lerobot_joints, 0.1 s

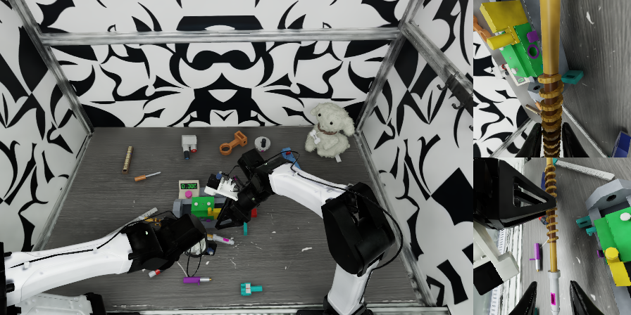R joints 32 102 73 -48 -49 -33, 238 -5 141, -28 72 -64, 86 -10 -50, 33. L joints -59 75 46 -37 -38 54, 226 119 123, 68 4 -74, -71 30 -64, 18. Camera -130 -47 861, 64 -1 -77, -1 -100 0
{"right_j1.pos": 32.0, "right_j2.pos": 102.1, "right_j3.pos": 72.7, "right_j4.pos": -48.0, "right_j5.pos": -49.2, "right_j6.pos": -33.0, "right_grip.pos": 37, "left_j1.pos": -59.1, "left_j2.pos": 75.1, "left_j3.pos": 45.8, "left_j4.pos": -36.9, "left_j5.pos": -38.0, "left_j6.pos": 54.1, "left_grip.pos": 21}

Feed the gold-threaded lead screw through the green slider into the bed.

{"right_j1.pos": 32.0, "right_j2.pos": 102.1, "right_j3.pos": 72.7, "right_j4.pos": -48.0, "right_j5.pos": -49.2, "right_j6.pos": -33.0, "right_grip.pos": 37, "left_j1.pos": -60.2, "left_j2.pos": 75.4, "left_j3.pos": 46.2, "left_j4.pos": -33.6, "left_j5.pos": -38.6, "left_j6.pos": 56.3, "left_grip.pos": 6}
